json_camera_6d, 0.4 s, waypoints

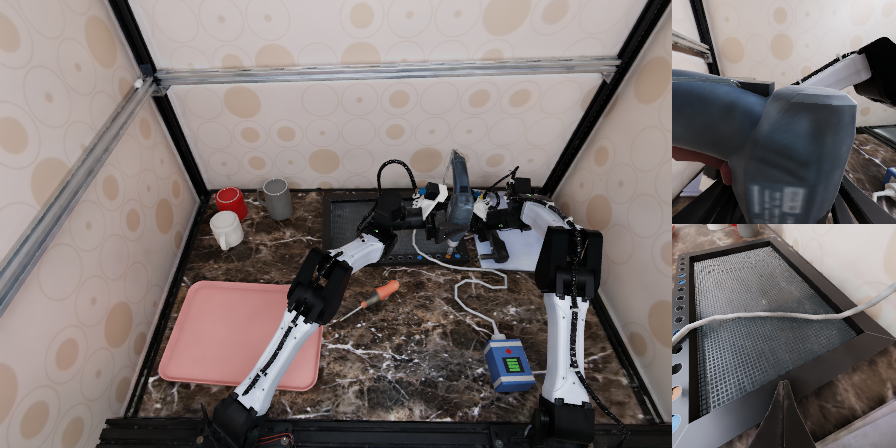R 369 4 1092, -72 14 68, 42 -69 59, 0. L 308 -23 902, 98 -8 -16, -3 80 -60, 76. Camera 877, -3 -65 -76
{"right": {"position": [0.369, 0.004, 1.092], "rotation": [-0.554, -0.705, -0.442, 0.417, -0.695, 0.586], "gripper": 0.000}, "left": {"position": [0.308, -0.023, 0.902], "rotation": [-0.173, -0.594, -0.786, -0.034, 0.801, -0.598], "gripper": 0.076}}

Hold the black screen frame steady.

{"right": {"position": [0.371, 0.014, 1.099], "rotation": [-0.574, -0.711, -0.405, 0.427, -0.683, 0.593], "gripper": 0.000}, "left": {"position": [0.308, -0.025, 0.899], "rotation": [-0.174, -0.591, -0.788, -0.032, 0.803, -0.595], "gripper": 0.036}}
